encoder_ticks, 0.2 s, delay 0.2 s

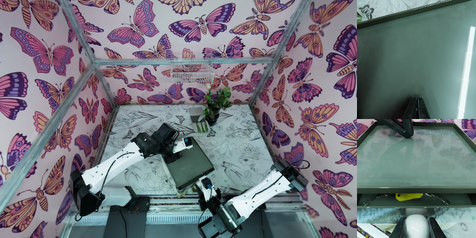R joints 117 78 51 -65 67 91, 43 -49 183, 82 41 -41, 46 -89 2, 29. L joints -48 72 69 -55 16 26, 175 40 223, 13 -57 -81, -98 -21 -1, 0. Camera -153 47 902, 64 0 -77, -1 -100 -1
3384,2941,2627,1310,2812,3082,29,1502,2867,2834,1421,2231,2342,0

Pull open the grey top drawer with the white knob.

3470,2944,2767,1083,2518,3202,25,1504,2874,2834,1412,2231,2341,0
